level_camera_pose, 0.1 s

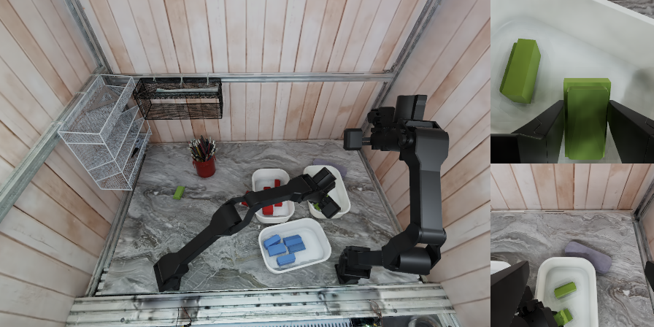R 372 498 514, -3 67 74, 100 0 3, 86. L 319 808 489, 58 75 33, 51 0 -86, 26. Camera 875, 0 77 64, 100 0 0
R593624379497567574600500503086 L580702372558575533551500414026

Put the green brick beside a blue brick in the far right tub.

L580703372558574534550500414041
